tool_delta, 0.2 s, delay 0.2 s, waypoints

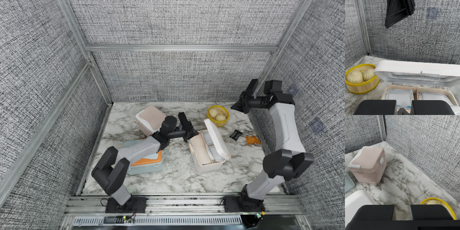R 327 588 529, -72 47 51, 58 1 82, 0. L 134 688 429, 95 18 27, 27 -1 -96, 0. Camera 900, 0 77 63, 100 0 0

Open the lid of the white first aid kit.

R544502500488494508500 L514502534499499500500
